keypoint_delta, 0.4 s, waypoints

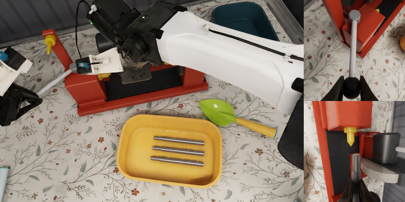R -96 471 359, -28 85 45, -15 -50 85, 12. L -323 476 276, 41 78 48, 77 -2 -64, 28. Camera 625, -7 88 47, 100 8 0

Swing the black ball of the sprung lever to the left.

R499527511498496505501509485 L500503502497498502509498495
